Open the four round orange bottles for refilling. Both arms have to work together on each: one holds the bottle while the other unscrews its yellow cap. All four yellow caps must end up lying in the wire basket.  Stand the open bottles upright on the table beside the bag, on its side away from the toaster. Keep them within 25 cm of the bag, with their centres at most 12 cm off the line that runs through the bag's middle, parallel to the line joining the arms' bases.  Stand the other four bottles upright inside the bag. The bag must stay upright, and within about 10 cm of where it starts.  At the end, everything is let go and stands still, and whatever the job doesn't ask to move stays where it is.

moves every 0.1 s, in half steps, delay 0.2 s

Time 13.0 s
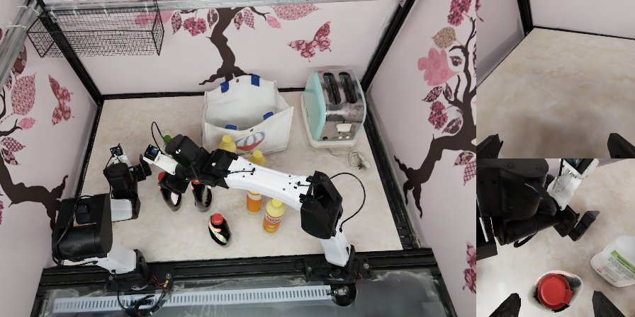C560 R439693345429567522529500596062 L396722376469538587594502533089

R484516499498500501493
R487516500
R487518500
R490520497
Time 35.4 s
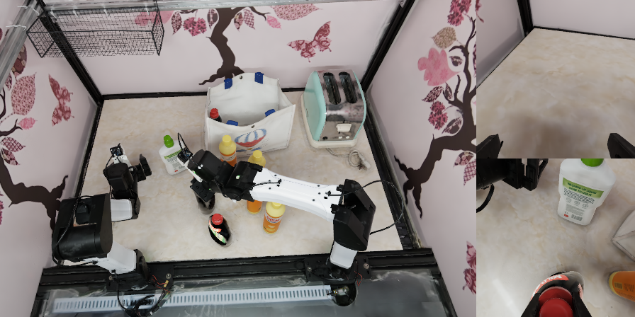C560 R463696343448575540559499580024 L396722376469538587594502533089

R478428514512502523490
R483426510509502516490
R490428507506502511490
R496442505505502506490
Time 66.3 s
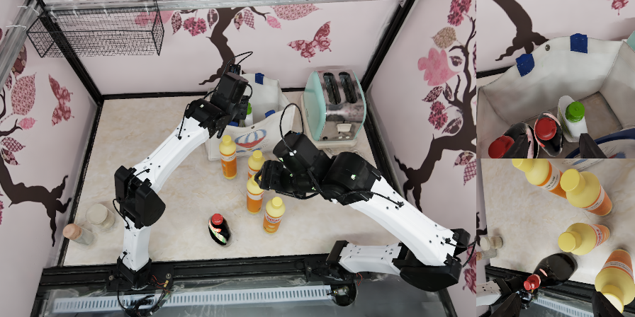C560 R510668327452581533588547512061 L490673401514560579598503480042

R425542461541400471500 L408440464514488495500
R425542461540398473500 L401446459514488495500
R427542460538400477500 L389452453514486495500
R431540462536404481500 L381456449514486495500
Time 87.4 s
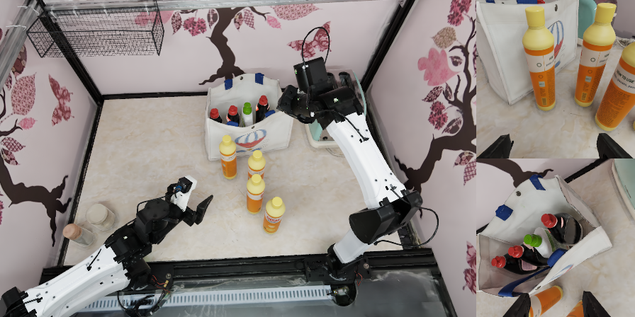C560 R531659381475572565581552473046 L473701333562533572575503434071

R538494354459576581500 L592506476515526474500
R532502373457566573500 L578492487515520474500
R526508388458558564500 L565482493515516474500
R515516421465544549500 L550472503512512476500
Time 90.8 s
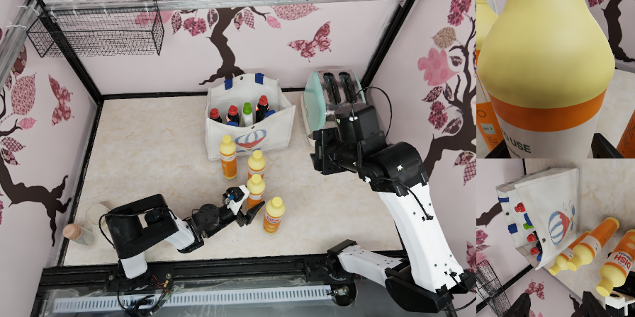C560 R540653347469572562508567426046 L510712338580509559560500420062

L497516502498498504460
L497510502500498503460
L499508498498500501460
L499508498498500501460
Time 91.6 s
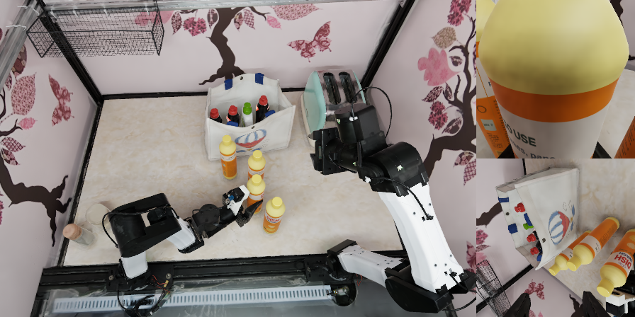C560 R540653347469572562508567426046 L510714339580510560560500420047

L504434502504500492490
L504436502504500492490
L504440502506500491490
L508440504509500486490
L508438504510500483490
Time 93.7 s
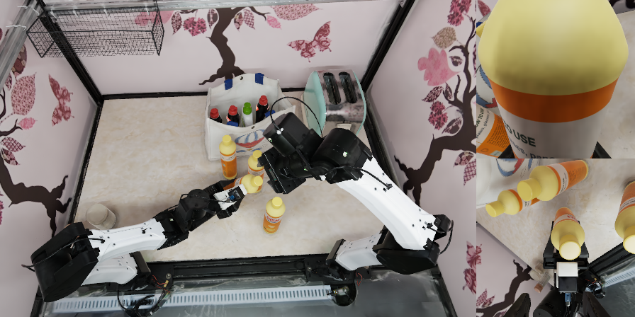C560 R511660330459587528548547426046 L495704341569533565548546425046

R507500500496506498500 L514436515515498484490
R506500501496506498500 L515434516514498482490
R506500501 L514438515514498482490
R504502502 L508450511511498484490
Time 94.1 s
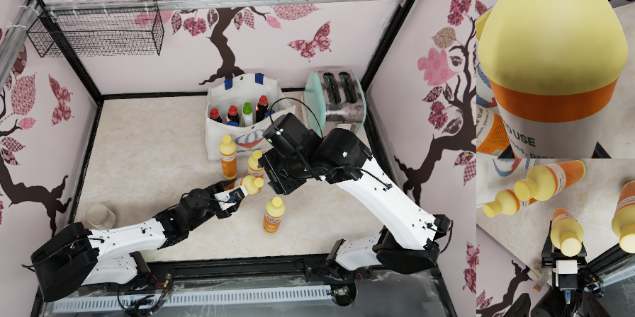C560 R511660330459587528548546425046 L496703341569532565547548426046

R503502500 L505464506509498488490
L502476503507500492490
L501484502505500494490
L501490502
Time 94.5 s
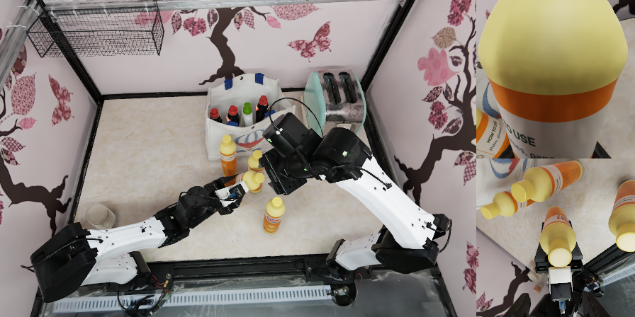C560 R511660329460588527547545424046 L497698342570526566550548428046

L500496500
hold
L500506497
L500506497
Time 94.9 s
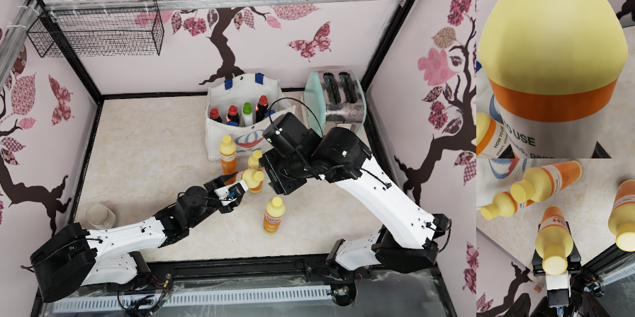C560 R511660329460588527547545424046 L497696343571523567551548429046

L499506498
L499506498
L499506498
L500506497
L499506498
L499506498
R491514512502500503500 L499506498
R484528522504500505500 L499506498
R480544523 L499506498
R480544520501498502500 L499506498
R481532514504496505500 L499506498
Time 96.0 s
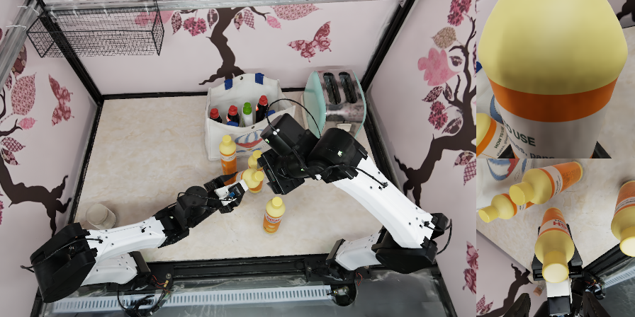C560 R510665332462588527547544423046 L497696343571523567551548429046

R483522510504496505500 L499506498
R489514506504496505495 L499506498
R494502502504496505494 L499506498
R497498500504496505500 L499504498
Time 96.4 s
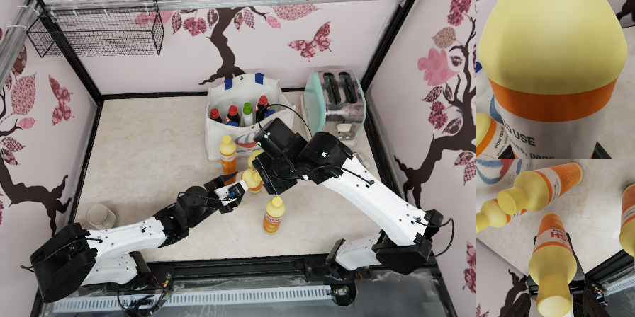C560 R508670333462589527547543423044 L497696343571523567551548429046

L499504498
L499504498
L499504498
R500500497501496502494
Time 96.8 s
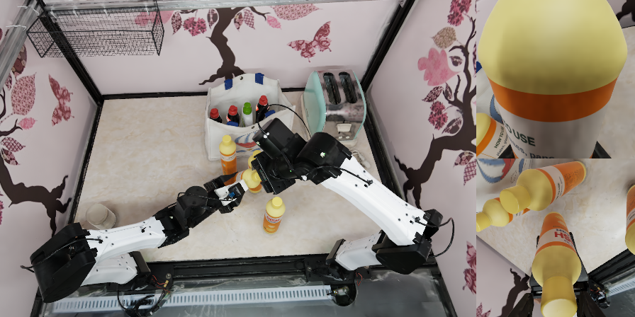C560 R507670334461588528546545423040 L497696343571523567551548429046

R499500498501498502494
hold
hold
hold
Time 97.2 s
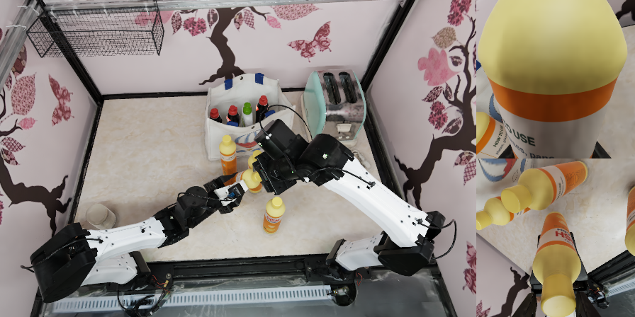C560 R508670334461587528547546424035 L497696343571524567551548429046

hold
R500500497500500500465
R502500499500500500465
R500498500500500500474
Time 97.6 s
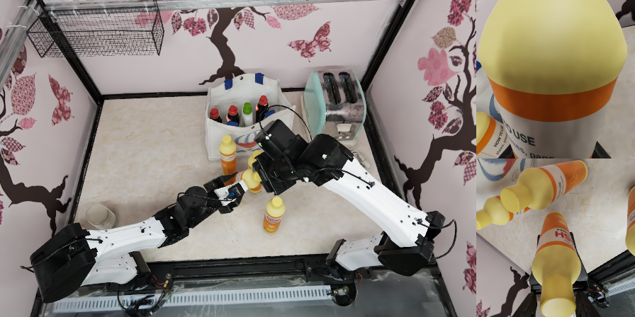C560 R508670334460587528547545424027 L497696343570523567551548429046

R500498500500500500474
R500498500500500500474
R500498500519458486490
R500498500538416471490
R500498500556380458490
R500498500565360453490
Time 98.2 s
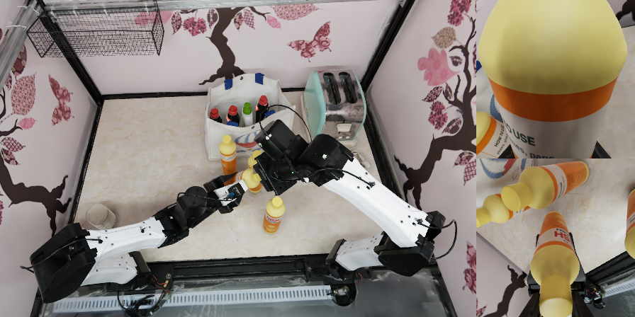C560 R508670333460587528558548434027 L497696343570523567551548429046

R500500500570352450490
R500498500571348449490
R502498499571348449490
R502496499573346447490
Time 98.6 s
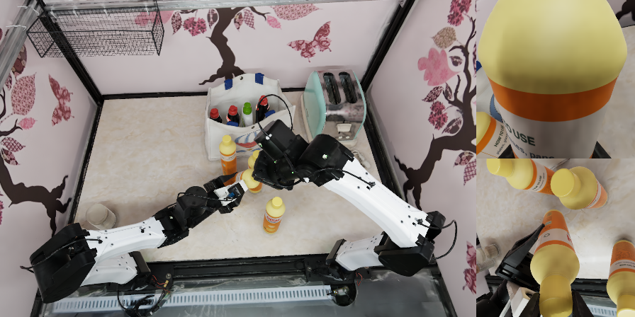C560 R508670333460587528591541502027 L497696343571524567551548429046

R502494499573346447490
R502494499573346447490
R500492500571346449490 L503496500
R500492500571346449490 L503494500
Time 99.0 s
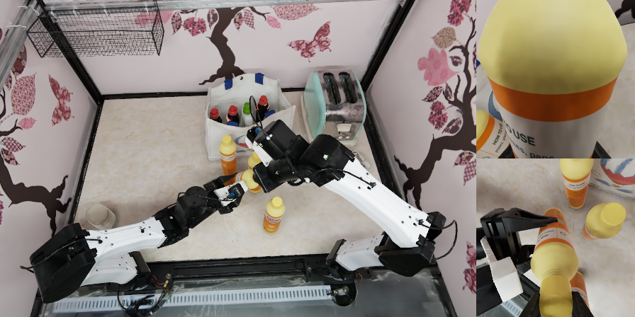C560 R508670333461588528567507574027 L497697343570525567551548429046

R500490500571346449490 L503494500
R502490499571346449490 L503492500
R502492499571346449490 L503494500
R500494500573346447490 L501494502
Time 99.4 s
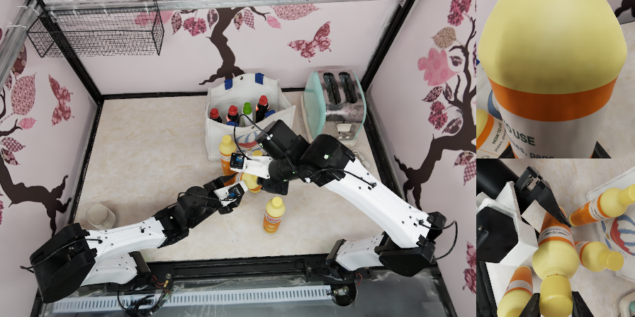C560 R509670333461587528497468595027 L497697343570525567551548429046

R501494502573346447490 L502494503
R501494502573346447490 L501494502
R503490500552388463490 L503496500
R503488498532432476490
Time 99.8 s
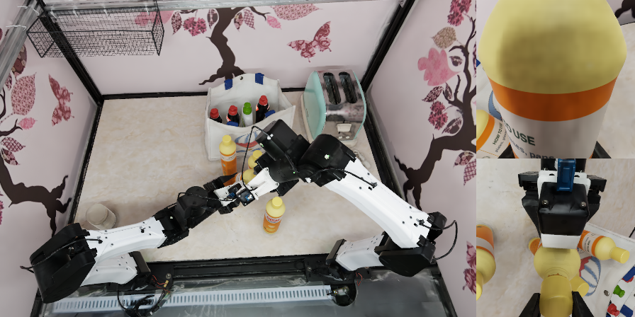C560 R508669333460587528429451550027 L497697343570524567551548429046

R511476494516466488490
R516468491507484492490
R522460486504492495490 L500506500
R524456485 L500506500
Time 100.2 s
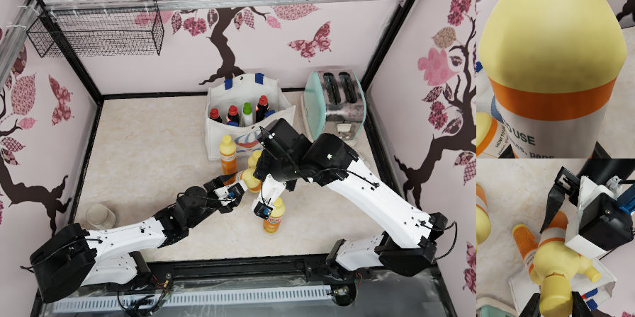C560 R509666333459587529414453521027 L497695343571522567552548429046

R519474488 L500508500
R514494492495500494490 L500508500
R508512494493500490490 L500508500
R505514496494500492490 L500508500
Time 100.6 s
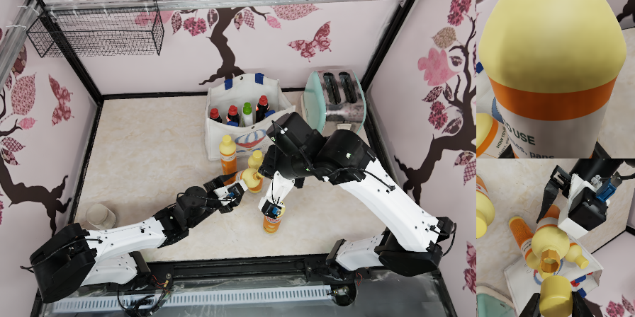C560 R512659331457585531415451518027 L497695343571522567552548430046

R502512499495502494490 L500506500
R500510500494502495490 L500506500
R500508500495502496490 L499504498
L500504500
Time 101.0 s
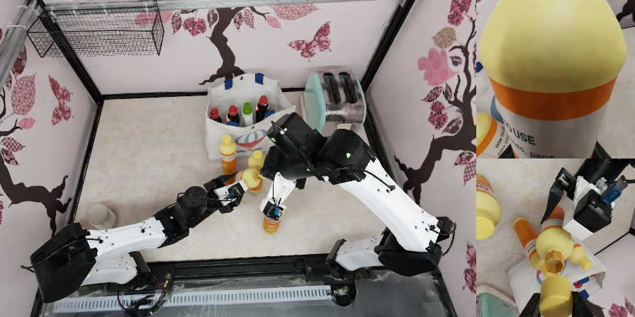C560 R512660331459586530414453519027 L497696343571523567552548429046

hold
R502496499
R500496500
hold
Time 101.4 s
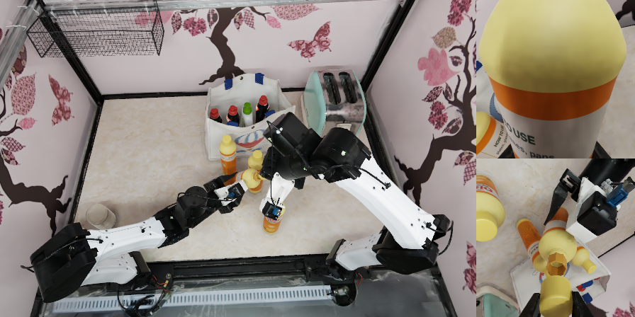C560 R512661331461587529413455519027 L497696343570524567551548429046

hold
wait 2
R480484507500512523490 L491500504493498488490
R462470513498526544490 L480504507485494474490
R440464523492538569490 L458508514471488454490
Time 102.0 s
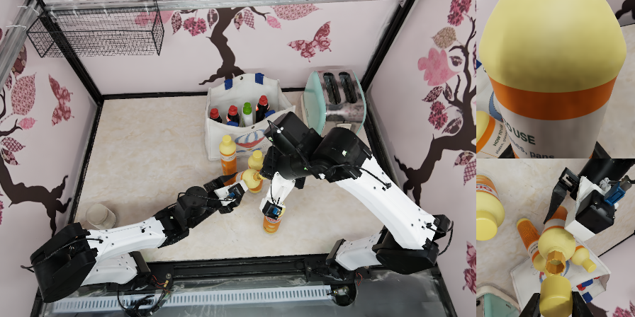C560 R512661331460587529414454521027 L497697343571524567551548429046

R424464529484546585490 L437508520460480440490
R410466540471548594490 L409518539458472441490
R398466544462546599490 L391516552461466445490
R393466548452540602490 L381504572475464454490
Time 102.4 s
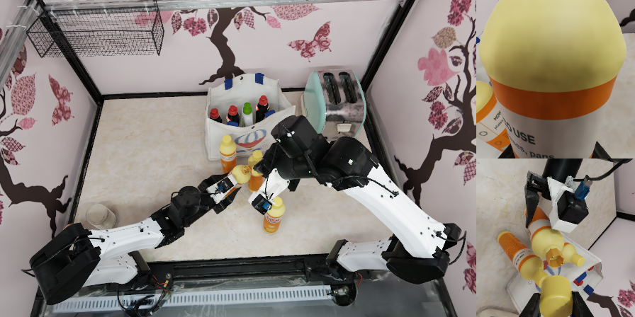C560 R505659334441574533439433542027 L488703347567525569565525428046

R394466545446534604490 L381498582485466461490
R398466544439528601490 L395492594497472472490
R401462542434522602490 L410496603501478484490
R406458538432514599490 L428496614505480494490
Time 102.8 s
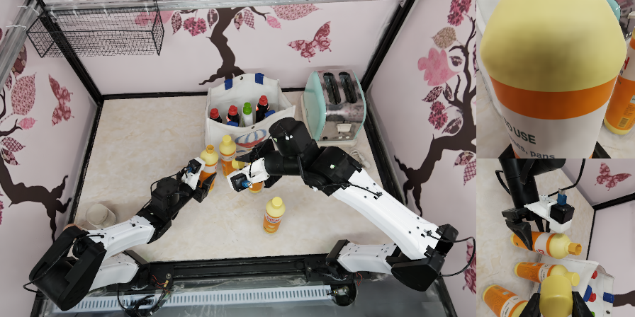C560 R492663341422554531481432571027 L466706362552524582584505445046

R411464537427508595490 L443476631513482498490
R427468530434502582490 L459458639520482497490
R446466521445498569490 L466452641526480498490
R456458515454496562490 L474458632525480496490
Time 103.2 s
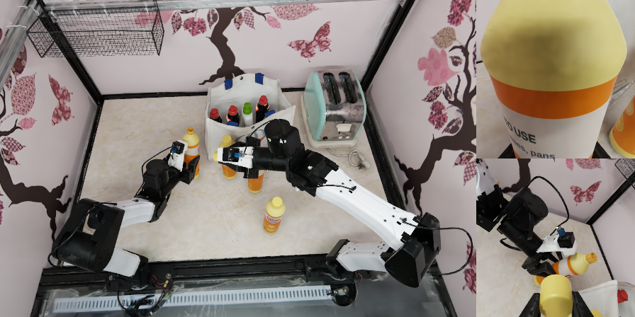C560 R480665347408531524512463592027 L453712382539529587591502458046

R461456512459494556490 L478468624523478498490
R466464511465492547490 L478474614521478494490
R472472509470492540490 L476474608520476493490
R484476505482494529490 L474472598519476488490
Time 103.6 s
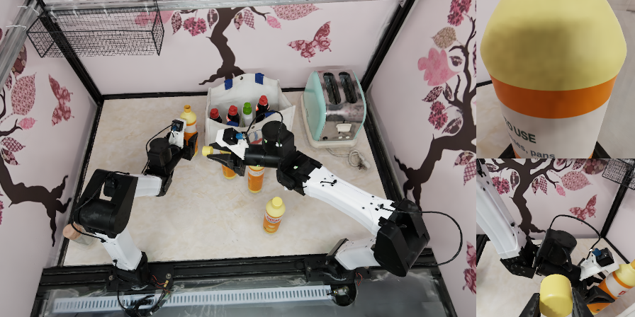C560 R474663350403513518517491598027 L452711403532523592594505466046

R492480499493496520490 L471472592519478486490
R496484498500498513490 L472480576518480487490
R499490498502500509490 L474490562518484487490
R500498500502500506490 L478498537514488489490
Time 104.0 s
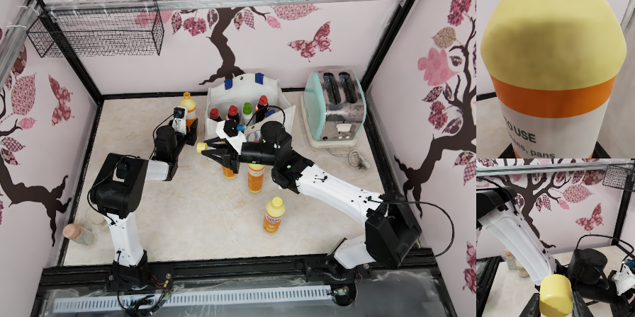C560 R471660350401504515515501599027 L450712417524518595597503475046

L484504519511490492490
L486544501495492496490
L484588489478494501490
L486588488477494502490
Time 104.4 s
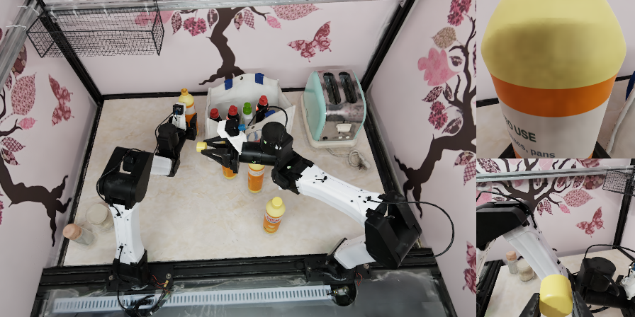C560 R472660350401502515515501599027 L448714422521513597598501478046

L486586488474496502490
R498504501 L486584488472496503490
R498504501 L488584487472496503490
L488584487472496503490
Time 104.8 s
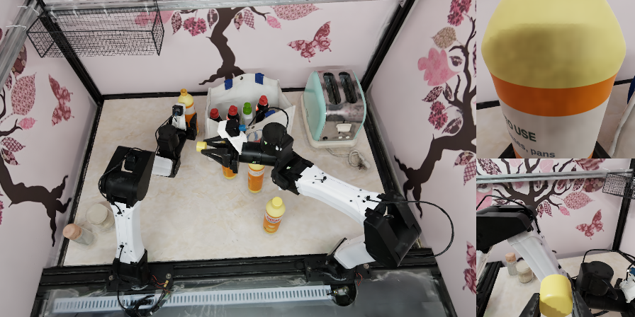C560 R471659350401501515515501599027 L448714422521511597598501479046

L486586485472496503490
L489546496486496501530
L491508504497496500530
L492506503496496501527
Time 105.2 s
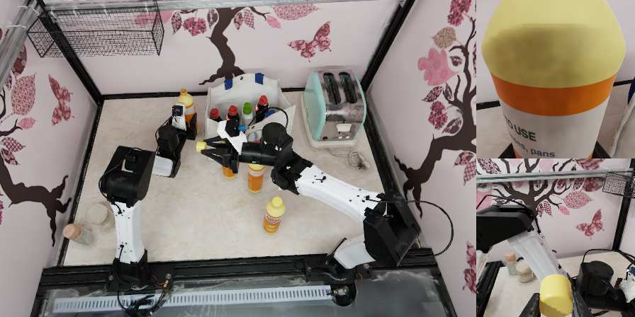C560 R471660350401501515515501599027 L448714422521510597598501479049

L495498504
L494498489493498500500
L492498476490498500500
L487492450484500502500
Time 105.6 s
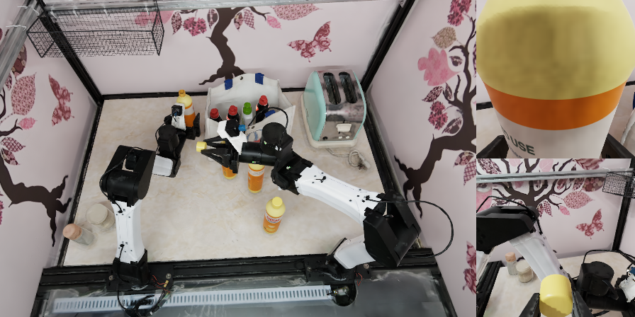C560 R471660350401501515515501599027 L447714423519509598598501480076

L485482426480500503500
L484470419480500503500
L485470421480500503500
L489496443480500503500
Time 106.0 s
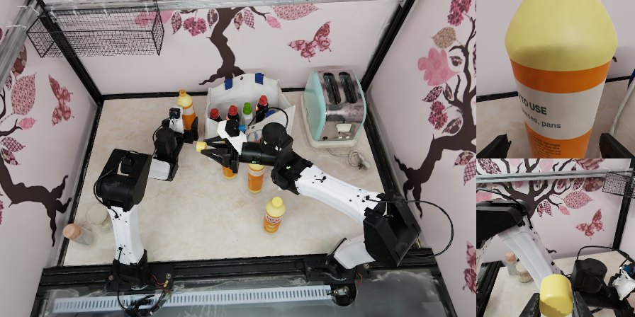C560 R471660350401501515515501599027 L446710415519513597598501481076

L493522460480500503500
L496536475480500503500
L496540478481500504500
L497532480482500503500
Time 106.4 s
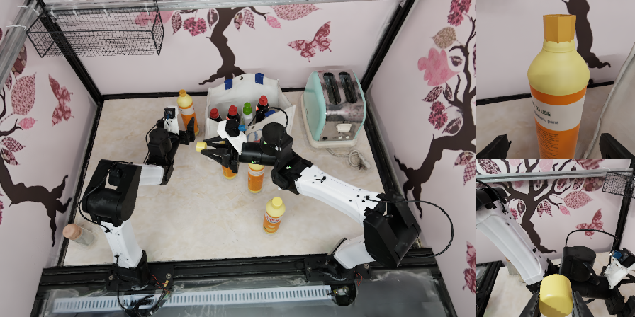C560 R471660350401502515515501599027 L445706410519515597598500481076

L498528481485500504500
L498520484488500501500
L498506491
L499498496
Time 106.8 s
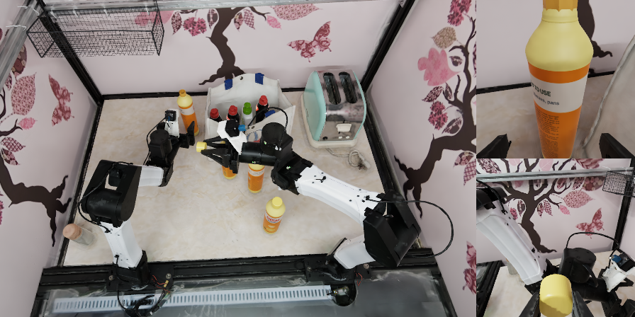C560 R471660350401502515515501599027 L444710409519521596598500481076

hold
hold
hold
hold
